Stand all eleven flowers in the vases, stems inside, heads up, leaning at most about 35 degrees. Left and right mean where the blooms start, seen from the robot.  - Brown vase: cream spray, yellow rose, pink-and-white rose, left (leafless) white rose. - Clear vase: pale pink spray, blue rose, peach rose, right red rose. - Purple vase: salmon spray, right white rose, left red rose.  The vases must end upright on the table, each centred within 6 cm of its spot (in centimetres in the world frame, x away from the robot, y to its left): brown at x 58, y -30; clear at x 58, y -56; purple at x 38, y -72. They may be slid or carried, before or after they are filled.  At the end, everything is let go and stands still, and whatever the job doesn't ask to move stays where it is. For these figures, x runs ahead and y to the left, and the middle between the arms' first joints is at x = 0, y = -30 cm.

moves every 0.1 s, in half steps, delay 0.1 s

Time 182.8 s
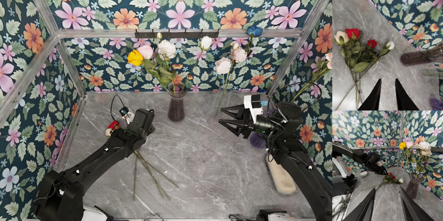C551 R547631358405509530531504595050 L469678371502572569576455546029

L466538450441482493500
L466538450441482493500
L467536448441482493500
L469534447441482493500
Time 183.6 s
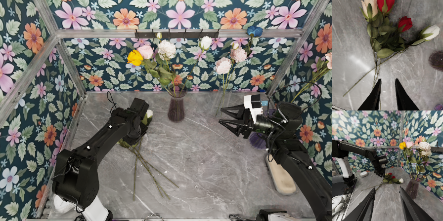C551 R547631358405509530531504595050 L461690364499597524563482575029

L487502463472492496500
L487500466473492498500
L485502470473492498500
L482504470473490498500
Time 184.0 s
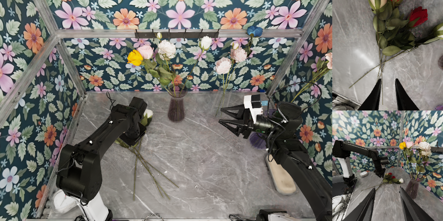C551 R547631358405509530531504595050 L460692362500599513561490579029

L482504467470490498500
L487498469476492498500
L491494473482494498500
L492490474486496500500
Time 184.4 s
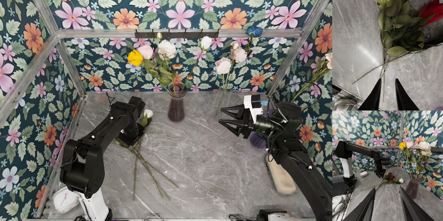C551 R547631358405509530531504595050 L458694360501600505558496581029

L492488477489496500500
L492488480490496501500
L492490480490496501500
L492490483491498503500
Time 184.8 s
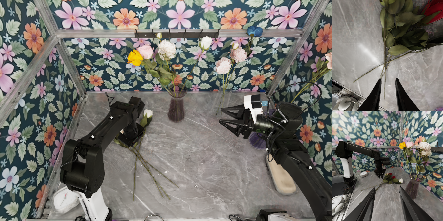C551 R547631358405509530531504595050 L458693359501600503558497582029

L495494486493498501500
L496498490
L497500494
hold
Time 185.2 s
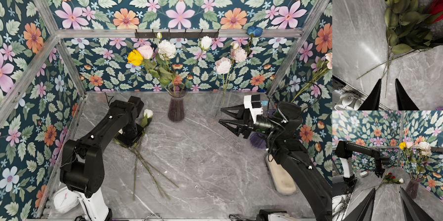C551 R547631358405509530531504595050 L457692358501600499557500582029

hold
hold
hold
L484516512504502504494
L470532523508504509494
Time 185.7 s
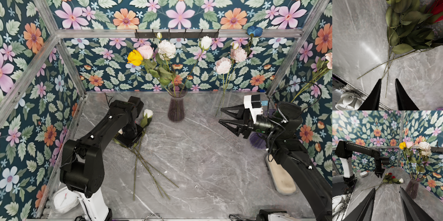C551 R547631358405509530531504595050 L457692357501600499557500582027

L458550531511506512489
L451564533511508517489
L461570529510510513492
L472570526510510510500
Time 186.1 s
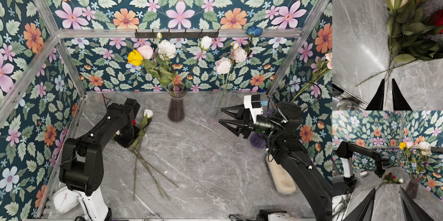C551 R547631358405509530531504595050 L452699360498600501556500583014

L482566522508508509500
L488560520507508507500
L491544517507506507500
L490538512506506506500
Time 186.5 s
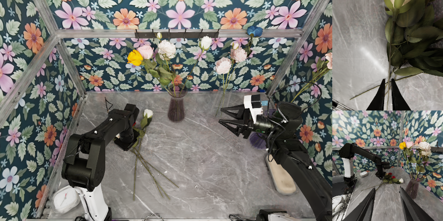C551 R547631358405509530531504595050 L450708362496600503557500582013

L488534511506504506500
L487534507504504504500
L489528503503504506500
L489524503503506506500
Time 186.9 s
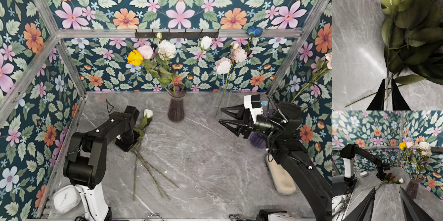C551 R547631358405509530531504595050 L450712363496600504557499582013

L491524503503506506500
L490528501501506507500
L489532500500504506500
L489526500500504506500
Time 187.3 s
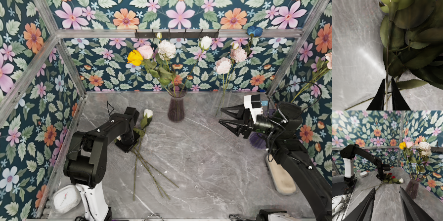C551 R547631358405509530531504595050 L450714364496600505558498582013

L490520498500504506500
L490514498503504506500
L492512497501504504500
L490512496500504506500
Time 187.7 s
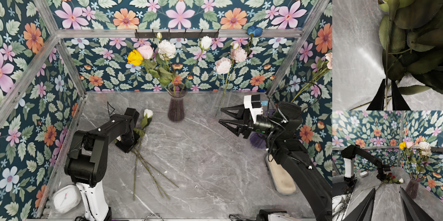C551 R547631358405509530531504595050 L450716364496600505557498582013

L492510497500506506500
L492508497500504506500
L493506498
L497504500
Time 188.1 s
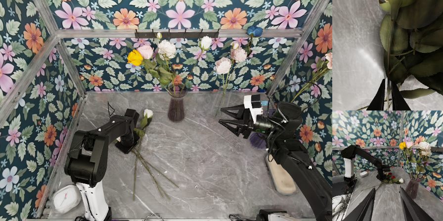C551 R547631358405509530531504595050 L449716364495600505559499581013

hold
hold
hold
hold
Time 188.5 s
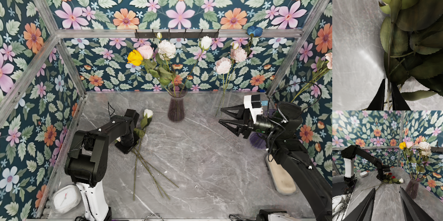C551 R547631358405509530531504595050 L448717364494600505559499581013

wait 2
L501500499500500500495
L501500499500500500495
L501500499500500500494
L500498500500500500495
hold
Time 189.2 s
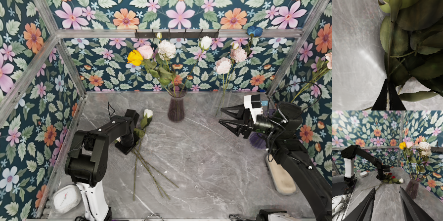C551 R547631358405509530531504595050 L448717364493600505559500581004

hold
hold
L500498500500500500504
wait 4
L499468501506500506500
L497438503511500514500
L496438504512500513500
L500412511518500516500
L500398514524498519500
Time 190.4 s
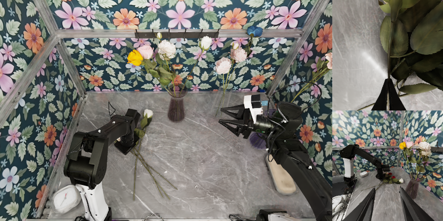C551 R547631358405509530531504595050 L448712363488599507560502580004

L498402513522498518500
L503398509525502520500
L507396504526504522500
L513400505526504522500
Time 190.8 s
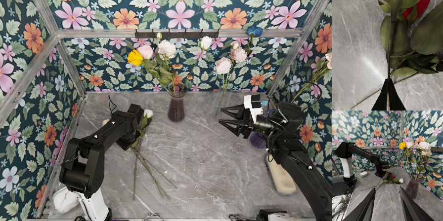C551 R547631358405509530531504595050 L449701363480597515562501579004

L523396503532510522500
L528394504535512522500
L523410503531510518500
L527406505534512518500
